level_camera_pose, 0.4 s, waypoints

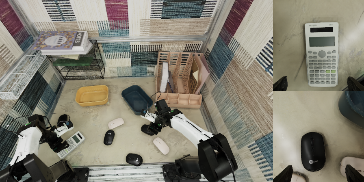R 86 786 370, -37 90 24, 44 -5 90, 81. L -440 785 272, 14 97 17, 71 2 -70, 93. Camera 875, -1 78 63, 100 1 0
R521697342463590524544495590081 L390696318514597517571502430093

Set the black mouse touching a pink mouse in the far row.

R517697339458589515534500594080 L391695317517597516570500429093
